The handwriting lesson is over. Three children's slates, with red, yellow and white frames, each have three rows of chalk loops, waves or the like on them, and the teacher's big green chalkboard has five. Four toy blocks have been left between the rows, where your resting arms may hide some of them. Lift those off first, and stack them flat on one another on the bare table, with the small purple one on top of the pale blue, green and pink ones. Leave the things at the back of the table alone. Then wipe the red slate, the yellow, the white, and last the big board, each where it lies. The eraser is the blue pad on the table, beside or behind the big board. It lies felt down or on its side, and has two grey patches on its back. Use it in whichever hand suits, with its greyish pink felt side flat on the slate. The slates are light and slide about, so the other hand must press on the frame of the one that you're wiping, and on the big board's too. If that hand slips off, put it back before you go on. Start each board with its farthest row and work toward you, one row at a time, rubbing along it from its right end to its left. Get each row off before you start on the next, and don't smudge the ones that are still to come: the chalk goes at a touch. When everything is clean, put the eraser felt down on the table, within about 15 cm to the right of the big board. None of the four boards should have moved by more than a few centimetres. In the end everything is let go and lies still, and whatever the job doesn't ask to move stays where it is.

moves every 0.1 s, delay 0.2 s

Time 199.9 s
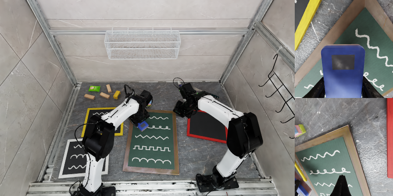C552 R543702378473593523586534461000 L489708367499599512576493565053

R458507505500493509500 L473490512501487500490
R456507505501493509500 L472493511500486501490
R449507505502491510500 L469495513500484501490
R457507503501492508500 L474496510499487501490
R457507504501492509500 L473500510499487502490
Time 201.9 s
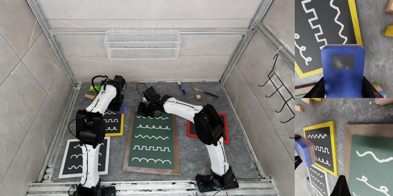C552 R485706381441578518580561498000 L453703389488598514519489597053

R456511499504491509500 L473512506498487501490
R457513500504491509500 L474517505498487501490
R454515502505491510500 L474521506498487501490
R460515500505492509500 L476519507499488501490
R470518498504493507500 L483512504500492501490
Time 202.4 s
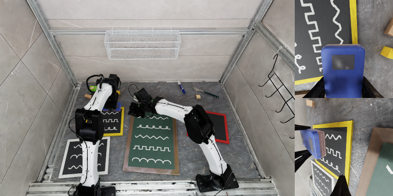C552 R469709382433572517574567507000 L443707393485598511502489599053

R479518499503494506500 L489505503500495501490
R483518501503495506500 L494501501
R485518501503496505500 L494501500
R486518500502496504500 L495503499
R487518499502495504500 L495503498
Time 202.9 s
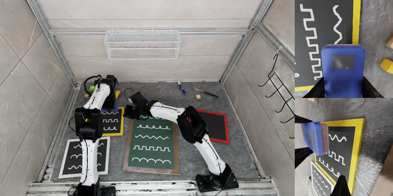C552 R463714382430569516571569511000 L440710395484598511496488599053

R488518498502495504500 L496503499
R488517498502495504500 L496503499
R488516497502495504500 L497502499
R489516497502496503500 L498500499
R490514496501496503500
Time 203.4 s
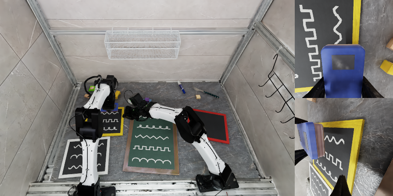C552 R462717383429568517570570512000 L439710395483598510495489599053

R491513496501496503500
R492511496501496503500
R492511496501496503500
R493512496500496502500
R494512495500496501500
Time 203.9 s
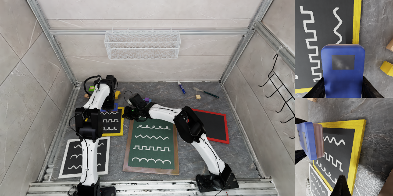C552 R461718383428567517569571513000 L439710395483598510495489599053

R496509496
R497502498
R498497500
R499496501
R500497501
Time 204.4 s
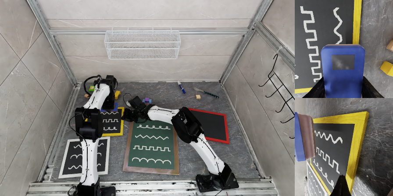C552 R459721382427567514568572515000 L439710395483598510495489599053

R501498501
R501498501
R501498501
R501498501
R501498501
R501498501
R501498501
R501498501
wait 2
R501505499499500499500 L501505500
R501511498 L502508499498500500490
R501512497498500498500 L503510499
R502515497498500498500 L503513498497500500490
R502517497498500497500 L503516498496500500490
R502519497497500497500 L503518497496500500490
R503521497497500497500 L504518497496500500490
R503522497497500497500 L505516497496500500490
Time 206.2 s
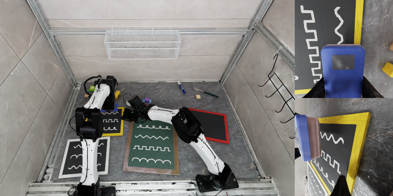C552 R459722382427567514568572515000 L439713394483598508494491599053

R503521496497500497500 L506516497496500500490
R503519497497500497500 L506516497496500500490
R502518497498500497500 L506512498497501500490
R502516497498500497500 L505508499
R502515497498500498500 L504506499
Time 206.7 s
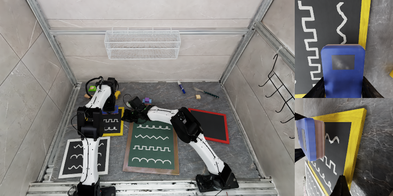C552 R460724382428568513569571515000 L440716394482598505494494600053

R502514497498500498500 L504505499
R502514497498500498500 L504505499
R502513497 L504505499
R502513498 L503504499
R502513498 L501502500
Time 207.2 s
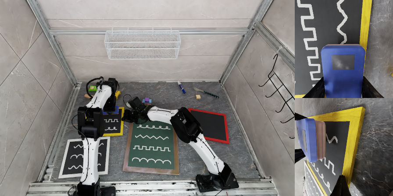C552 R460724382428568513569571515000 L440717394482598504494494600053

R502513497
R502512498
R502512498
R502512498499501497500
R502512498499501497500
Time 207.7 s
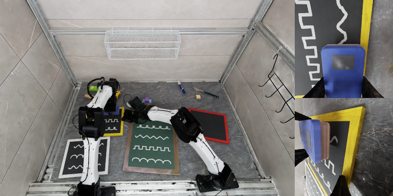C552 R460724382427567512568571515000 L441718394482598504495495600053

R502512498499501497500
R502512498499501497500
R502512498499501497500
R502512498499501497500
R502513498499501497500 L500509498497500500490
R502514497499501497500 L501519496495500500490
R502514497499501497500 L501525494493500500490
R503514497499501497500 L500527492492500500490
R502514497499501497500 L500523493494500500490
R502514497499501497500 L500525492493500500490
R503514497499501497500 L499515494496500500490
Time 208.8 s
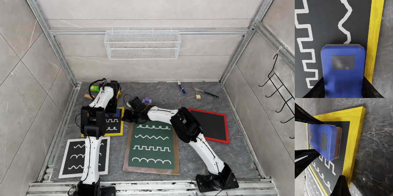C552 R460724382427567512568571515000 L441723393482598499495500600053

R503514497499501497500 L498505497499500499490
R503514497499501497500 L485506496
R503514497499501497500 L474506495
R502514497499501497500 L464506494
R502514497499501497500 L452506494
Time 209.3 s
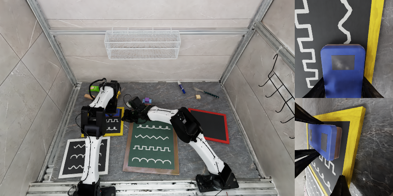C552 R460724382427567512568571515000 L441723393482598499496500600053

R502514497499501497500 L442508494499498502490
R502514497499501497500 L438506493499498503490
R503514497499501497500 L440502493499498504490
R503514497499501497500 L444498493500498505490
R503515497499501497500 L460512490496499505490
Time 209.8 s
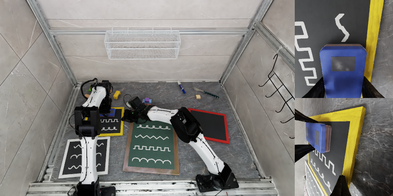C552 R460724382427567512568572515000 L429723393488599500496499600054

R503515497499501496500 L480526489493501504490
R503514497498501497500 L493525491493502503490
R503514497498501497500 L495524491493502503490
R503514496498501497500 L496510494497502504490
R503514497498501497500 L497495498501502505490
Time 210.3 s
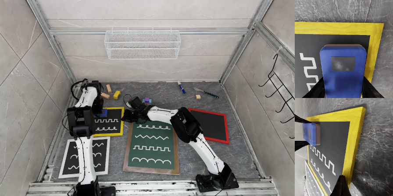C552 R460724382427567512568572515000 L420723392487599499492500600053

R503514497498501497500 L497487500503502506490
R503514497498501497500 L501474502506502506490
R503514497498501497500 L505460504509502506490
R503514497498501497500 L507450506512501505490
R503514497498501497500 L519450500513501503490
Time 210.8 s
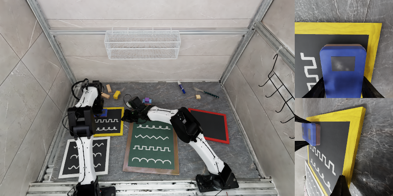C552 R460724382427567512568572515000 L420722392484599500494499600054

R503514497499501497500 L529459491511500502490
R503514497499501497500 L533471487509500501490
R503514497498501497500 L534482485507499500490
R503514496498501497500 L531488483507498500490
R503514496498501497500 L526490482507498500490
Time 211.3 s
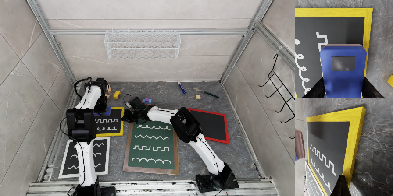C552 R460724382427567512568572515000 L431711388483598507497492600054

R503514497498501497500 L520494487505498500490
R503514496498501497500 L514497495505498501490
R503514497498501497500 L510501499504498501490
R503514497498501497500 L505500499503498501490
R503514497498501497500 L504501499502499501490
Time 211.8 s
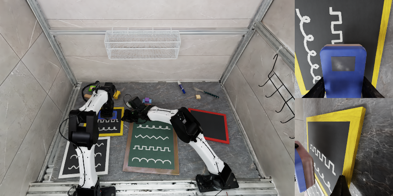C552 R460724382427567512568572515000 L439713382484598507496493600054

R503514497498501497500 L502503499501499501490
R503514497498501497500 L502505499
R503514497498501497500 L503508498499500501490
R503514497498501497500 L503511498
R503514497499501497500 L503514497497500501490
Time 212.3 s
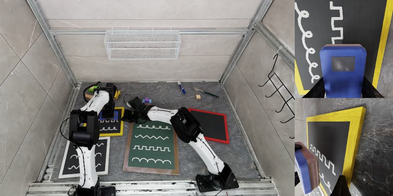C552 R459724382427567512568572515000 L441714381484598507495492600053

R503514497499501497500 L503513497497500501490
R503514497498501497500 L502510498
R503514497498501497500 L502505499
R503514497498501497500 L501501499
R503514497498501497500
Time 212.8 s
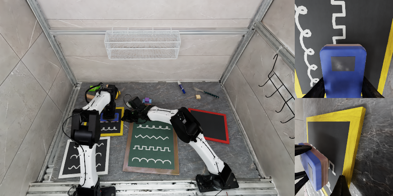C552 R459724382427567512568572515000 L441717381484599504495495600053

R503514496498501497500
R503514497498501497500
R503514497498501497500
R503514497498501497500
R503514497498501497500
R503514497498501497500
R503514497499501497500
R503514497499501497500
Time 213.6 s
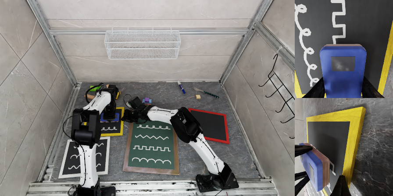C552 R459724382427567512568572515000 L442718381483599504495495600053

R503514497498501497500
R503514496498501497500
R503514496498501497500
R503514497498501497500 L501508499498500501490
R503514497498501497500 L502517496495500501490
R503514496498501497500 L502524495493500501490
R503514496498501497500 L501529493492500501490
R503514497498501497500 L500528493492500501490
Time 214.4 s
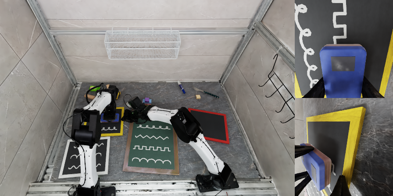C552 R459724382427567512568572515000 L442720380482598502495497600053

R503514497498501497500 L500524494493500501490
R503514497498501497500 L498516496495500500490
R503514497498501497500 L497508498498500500490
R503514497498501497500 L485508497
R503514497498501497500 L473508497
R503514497499501497500 L463509496
R503514497499501497500 L452508495
R503514497498501497500 L441507494497500504490
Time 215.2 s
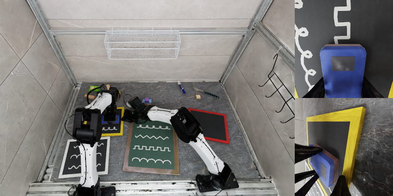C552 R459724382427567512568572515000 L442723380486599500496499600053

R503514496498501497500 L435507493497499506490
R503514496498501497500 L440503493498500506490
R503514496498501497500 L447499494499501506490
R503514497498501497500 L462511491495502506490
R503514496498501496500 L473523488492501505490
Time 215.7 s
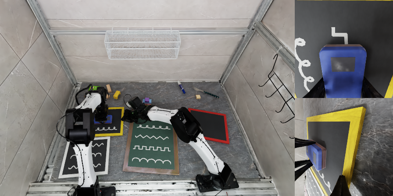C552 R459724382427567512568572515000 L427723380489599501494498600052

R503514496498501496500 L482523489492501505490
R503514496498501496500 L484522490492501505490
R503514496498501496500 L485505495497501506490
R503514497498501496500 L486487499502501508490
R503514496498501496500 L492469503507501508490
R503514496498501496500 L497450506512501509490
R503514496499501496500 L512450501513500505490
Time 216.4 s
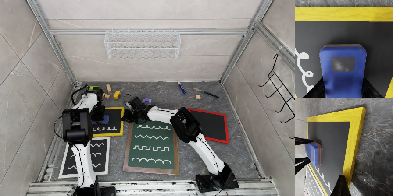C552 R459724382427567512568572515000 L423722379486599501494498600052

R503514496499501496500 L528459494512500502490
R503514496498501496500 L532476488508500500490
R504514496498501496500 L532492483504499499490
R503514496499501496500 L528497482503498499490
R503514496499501496500 L525497481504498499490
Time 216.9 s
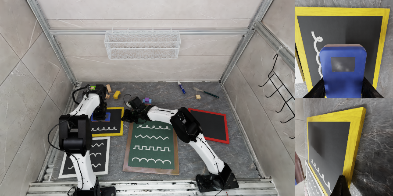C552 R459724382427567512568572515000 L432710375482598511497488599052

R503514496498501496500 L520498487503498499490
R503514496498501496500 L515501493502498499490
R503514496498501496500 L510504498
R503514496499501496500 L506504499
R504514496499501496500 L505505500500499500490
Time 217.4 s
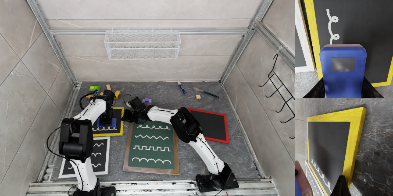C552 R459724382427567512568572515000 L441712368483598510496490599052

R503514496499501496500 L503504502499499500490
R503514496498501496500 L503506502
R504514496498501496500 L503509502497500500490
R503514496499501496500 L503512502497500500490
R504514496498501496500 L504513502496500500490
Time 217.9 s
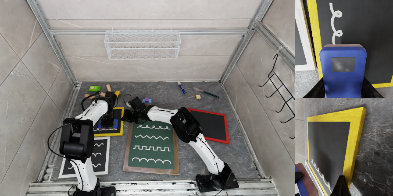C552 R459724382427567512568572515000 L442714367483598509495490599052

R503514496498501496500 L503510503
R503514496499501496500 L503506504
R503514496498501496500 L502503504
R504514496498501496500 L502502505
R504514496499501496500 L502502505
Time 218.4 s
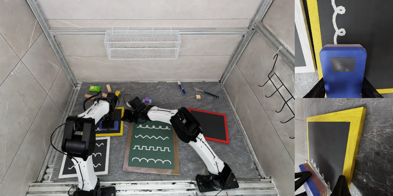C552 R459724382427567512568572515000 L442717366483598505495494600052

R503514496498501496500 L502502505
R504514496498501496500 L501502505
R504514496498501496500 L501501505
R503514496499501496500 L501500504
R503514496499501496500 L501499502
R504514496498501496500
R504514496498501496500
R503514496499501496500
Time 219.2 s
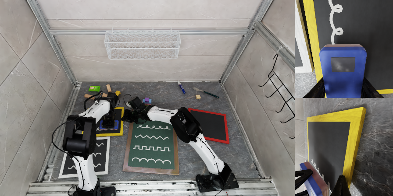C552 R459724382427567512568572515000 L443717367483598505495494600052

R503514496499501496500
R504514496498501496500 L500510498496500500490
R503514496498501496500 L500520495493500501490
R503514496498501496500 L500525493491500501490
R503514496499501496500 L499524490491500501490
R504514496499501496500 L499519490493500500490
R504514496498501496500 L499523489492500500490
R504514496498501496500 L498516491495500500490
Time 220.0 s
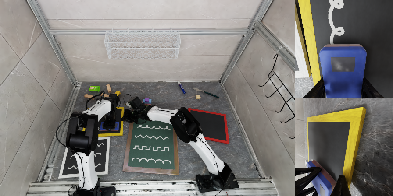C552 R459724382427567512568572515000 L443722367482598500495499600052

R504514496498501496500 L497509493497500500490
R503514496499501496500 L484509492
R503514496498501496500 L472509491
R503514496498501496500 L462509491
R503514496498501496500 L451508489498499502490
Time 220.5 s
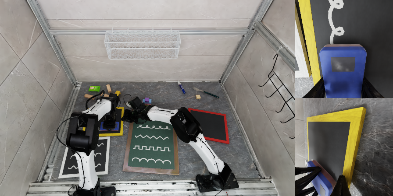C552 R459724382427567512568572515000 L443722367483599500495500600053

R504514496498501496500 L441507487498498505490
R503514496499501496500 L436506486497498508490
R504514496498501496500 L440502486497499508490
R504514496498501496500 L445499487498501509490
R504514496498501496500 L460510485495501508490
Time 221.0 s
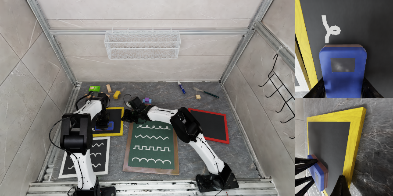C552 R459724382427567512568572515000 L431723368491600501494498600052

R504514496498501496500 L475520482491502507490
R504514496499501496500 L483520483491502506490
R504514496499501496500 L484519483491502506490
R504514496498501496500 L484505488496502508490
R504514496498501496500 L485490492501501509490
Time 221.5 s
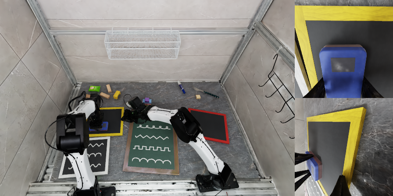C552 R459724382426567512568572515000 L425723367490600501494498600052

R504514496498501496500 L485488493502501510490
R502492498501501499500 L486474495506501510490
R500471500504501502500 L489462499510501508490
R498450501506501506500 L492451502515500506490
R496429503509501509500 L495446504516500505490
R496431503508501508500 L496463500511500504490
R496434505508501508500 L497481497505500503490
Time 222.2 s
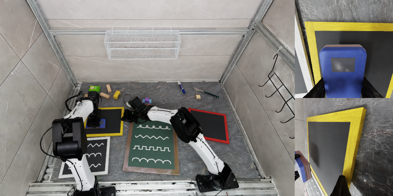C552 R459724381427567513568572515000 L422710368482598513494485599052

R497442505507501507500 L498494495
R498450504506501506500 L498497495
R498452503506501506500 L498497495
R497451504506501507500 L498497495
R497454503505501507500 L499497495
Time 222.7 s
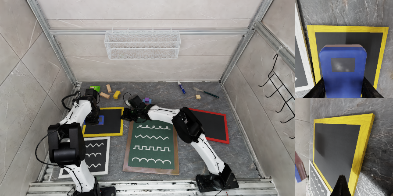C552 R459719382426565515567572516000 L422706369481597517494481598052

R498462502504500506500 L499496497
R499477501503500504500 L499495499
R500492500 L500497500
R500503500
R500505500
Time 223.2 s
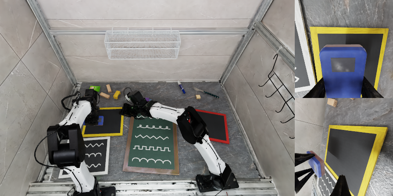C552 R458706383422560518563575520000 L421705368480596518494481598052

R500503501
R499502501
R500503501
R500503501
R500503500
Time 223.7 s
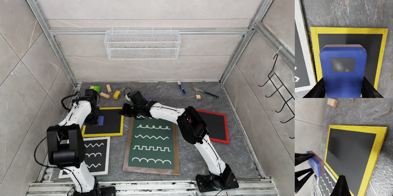C552 R458706383422560518563575520000 L421705368480596518494481598052

R500503500
R500503500
R500503500
R497504485500499498500 L501499486
R493504471502498497500 L502497472
R490503458503497497500 L502494461499499499490
R490491467504498499500 L501490476
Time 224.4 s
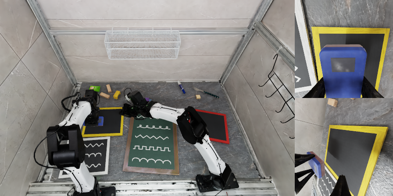C552 R458710380423562517564574520000 L422707363480597515494483598053

R489478472507498502500 L500493477
R489473475508500503500 L500499471
R491478470509500502500 L501503461498498499490
R492482478507500501500 L500498474
R490485473506499501500 L500504480
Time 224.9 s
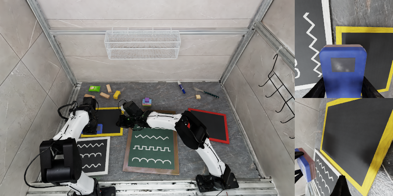C552 R454712364425564515566571526000 L423705350480597515494483598053

R490485473506500500500 L500513479499498499490
R491486467507500500500 L500521473498497499490
R493484477506500501500 L499513483
R492483473506499501500 L497504496502497500490
R491484473506500501500 L496499506503498500490
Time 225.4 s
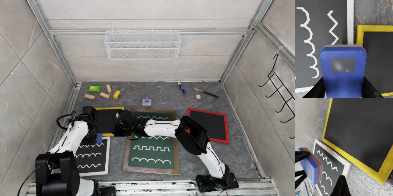C552 R450712351426566515566568532000 L424709340480597512494486599053

R491485468507500500500 L496499506503498500490
R493485476506500501500 L496499504502498500490
R492490474506500501500 L496499503
R493493476506501501500 L497500502
R493496476506501500500
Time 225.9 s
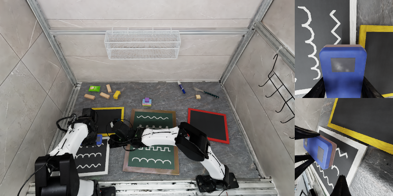C552 R446712335426566514566565539000 L424709339480597514493484599053

R493495479505501500500
R494500486504501501500
R497506496503502501500
R499511502502503501500
R500514503502503500500
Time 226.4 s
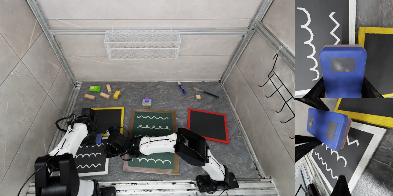C552 R444713326426566515565563543000 L423709340480597515492484598053

R500516504502502499500
R499518502
R500521501
R501524500501502497500
R501524499501501497500
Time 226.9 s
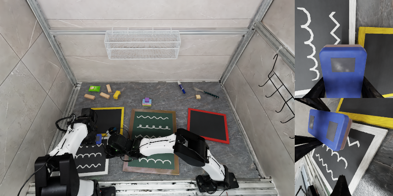C552 R443714326425564516564564543000 L423709340480597515492484598053

R501521499
R501517500
R501514501
R501513501
R501514501
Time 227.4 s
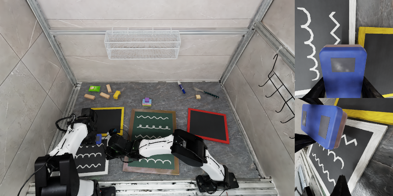C552 R443717326425564517564563543000 L423709340480597515492484598053

R501514501
R501512500
R501507500
hold
hold
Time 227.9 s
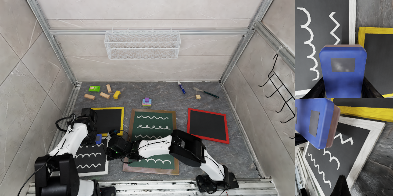C552 R444721326427566517566562543000 L423709340480597515492484598053

hold
hold
R501506500500500499500 L502505499498499499490
R502512500500500498500 L504509499497499499490
R502514500 L504509499497500499490
R503515499499500497500 L505510499497500499490
